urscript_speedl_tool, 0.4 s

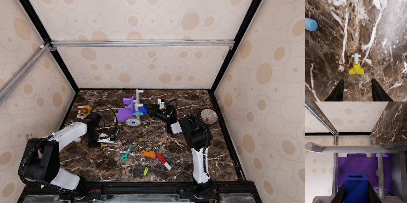R -41 737 558, -87 0 50, 0 100 0, 30. L -323 847 356, 2 100 2, 5 2 -100, 43. Camera 888, 1 77 64, 100 -1 0

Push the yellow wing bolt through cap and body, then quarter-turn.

speedl(in_tool([0.000, 0.000, 0.000, 0.00, 0.00, 0.00]), a=5) # right
rq_move(191) # right
speedl(in_tool([0.001, -0.001, 0.029, -0.01, -0.01, 0.00]), a=5) # left
rq_move(138) # left
